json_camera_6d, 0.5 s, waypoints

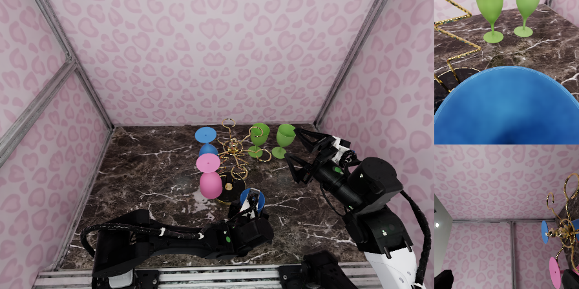R 200 1 551, -55 -64 54, 0 65 76, 93. L 118 212 741, 32 -36 87, 93 27 -23, 77. Camera 858, 0 -64 -77
{"right": {"position": [0.200, 0.001, 0.551], "rotation": [0.835, -0.416, 0.361, -0.005, 0.650, 0.760], "gripper": 0.093}, "left": {"position": [0.118, 0.212, 0.741], "rotation": [0.148, -0.892, -0.427, 0.935, 0.268, -0.234], "gripper": 0.077}}

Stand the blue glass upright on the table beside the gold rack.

{"right": {"position": [0.200, 0.002, 0.551], "rotation": [0.833, -0.419, 0.361, -0.007, 0.646, 0.763], "gripper": 0.094}, "left": {"position": [0.124, 0.205, 0.760], "rotation": [0.174, -0.884, -0.434, 0.935, 0.287, -0.210], "gripper": 0.065}}
